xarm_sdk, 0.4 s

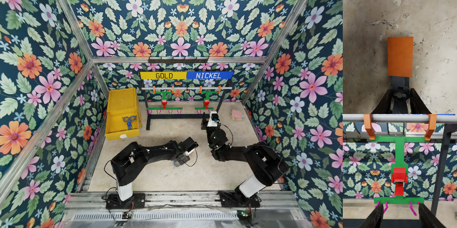R 412 -164 238, 99 0 16, 0 -100 1, 49. L 236 -11 39, 30 -20 -93, -85 -51 -17, 24. Camera -117 68 886, 63 -1 -77, -1 -100 0
right.set_servo_cartesian([411.7, -164.2, 238.0, 4.9, -80.8, 175.3])
right.set_gripper_position(473)
left.set_servo_cartesian([236.1, -10.8, 38.6, -170.0, -18.7, -62.4])
left.set_gripper_position(226)

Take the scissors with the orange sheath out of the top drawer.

right.set_servo_cartesian([411.8, -163.9, 238.0, 4.7, -80.8, 175.6])
right.set_gripper_position(485)
left.set_servo_cartesian([233.9, -13.5, 25.2, -170.0, -18.6, -63.3])
left.set_gripper_position(100)
